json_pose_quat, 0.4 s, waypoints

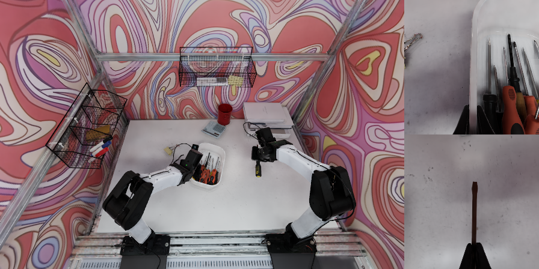R 379 -227 105, 43 -3 -90, -16 -99 -4, 4. L 350 114 73, 65 -7 -75, -24 -96 -12, 5. Camera -129 68 898, 64 -1 -77, -1 -100 0
{"right": {"position": [0.379, -0.227, 0.105], "rotation": [0.003, -0.971, 0.085, -0.222], "gripper": 0.004}, "left": {"position": [0.350, 0.114, 0.073], "rotation": [0.013, -0.927, 0.133, -0.351], "gripper": 0.005}}

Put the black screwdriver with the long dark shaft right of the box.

{"right": {"position": [0.378, -0.278, 0.098], "rotation": [0.012, -0.973, 0.054, -0.224], "gripper": 0.000}, "left": {"position": [0.343, 0.115, 0.065], "rotation": [0.007, -0.935, 0.052, -0.350], "gripper": 0.000}}
